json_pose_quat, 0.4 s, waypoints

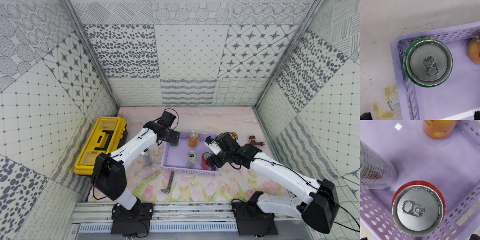R 228 -114 146, 35 32 -88, 65 -76 -1, 86. L 352 127 162, 44 -13 -89, -28 -96 0, 87. Camera -111 67 888, 63 -1 -78, -1 -100 0
{"right": {"position": [0.228, -0.114, 0.146], "rotation": [0.090, -0.909, -0.337, -0.228], "gripper": 0.086}, "left": {"position": [0.352, 0.127, 0.162], "rotation": [0.035, 0.962, -0.137, 0.234], "gripper": 0.087}}

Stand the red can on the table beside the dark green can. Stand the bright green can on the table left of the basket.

{"right": {"position": [0.224, -0.114, 0.152], "rotation": [0.086, -0.910, -0.331, -0.235], "gripper": 0.087}, "left": {"position": [0.368, 0.112, 0.162], "rotation": [0.032, 0.959, -0.133, 0.247]}}
